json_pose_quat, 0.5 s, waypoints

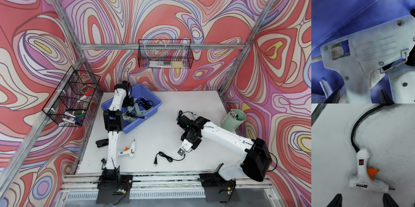R 181 -143 109, 1 -1 -100, 68 73 0, 51. L 523 273 63, 13 -3 -99, 7 -100 4, 52. Camera -120 65 886, 63 -1 -77, -2 -100 0
{"right": {"position": [0.181, -0.143, 0.109], "rotation": [0.005, 0.366, 0.930, -0.003], "gripper": 0.051}, "left": {"position": [0.523, 0.273, 0.063], "rotation": [0.020, 0.997, 0.035, 0.065], "gripper": 0.052}}

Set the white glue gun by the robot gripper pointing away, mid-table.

{"right": {"position": [0.172, -0.138, 0.041], "rotation": [0.003, 0.365, 0.931, -0.004], "gripper": 0.050}, "left": {"position": [0.495, 0.279, 0.198], "rotation": [0.018, 0.985, 0.039, 0.168]}}
